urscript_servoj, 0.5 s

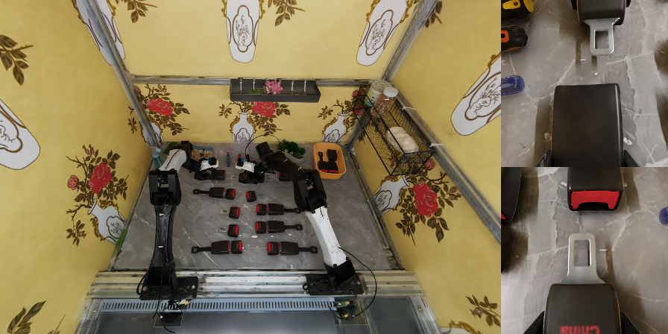R joints 24 150 125 -40 -36 -51, 495 24 25, 7 67 -74, 99 -11 0, 51. L joints 1 155 133 -66 47 94, 519 190 25, 4 -74 -68, -99 5 -11, 49. Camera -137 26 899, 63 -3 -78, -3 -100 1
servoj([0.4241, 2.6100, 2.1897, -0.7066, -0.6284, -0.8845]) # right
rq_move(113) # right
servoj([0.0134, 2.6987, 2.3233, -1.1505, 0.8255, 1.6483]) # left
rq_move(119) # left

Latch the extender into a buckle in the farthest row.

servoj([0.4288, 2.6471, 2.2319, -0.6985, -0.6206, -0.8606]) # right
rq_move(172) # right
servoj([-0.0081, 2.7098, 2.3452, -1.1661, 0.8277, 1.6838]) # left
rq_move(171) # left
